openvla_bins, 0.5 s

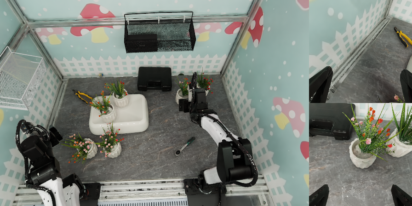R 189 -10 978, -10 -27 96, 99 -9 8, 91. L -501 134 779, -55 -42 72, 81 -49 34, 91. Camera 957, 1 -56 -83

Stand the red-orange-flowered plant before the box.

132 123 130 129 129 130 255 128 128 128 128 128 128 254
